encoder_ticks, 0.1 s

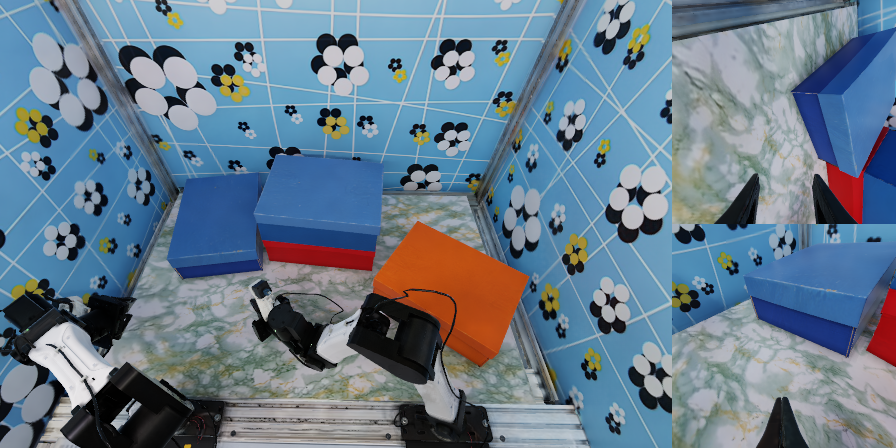R joints 67 115 51 48 16 12, 244 157 104, 61 74 -27, 74 -66 -13, 0. L joints 60 57 44 -52 38 -23, 198 436 165, 69 -3 -72, 69 -27 67, 39. Camera -120 -68 873, 64 2 -77, 2 -100 -1
2815,3362,2628,2594,2233,2190,0,2732,2691,2545,1456,2483,1789,39

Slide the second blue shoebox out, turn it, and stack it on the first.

2764,3426,2664,2658,2193,2121,0,2737,2711,2460,1635,2561,1767,25
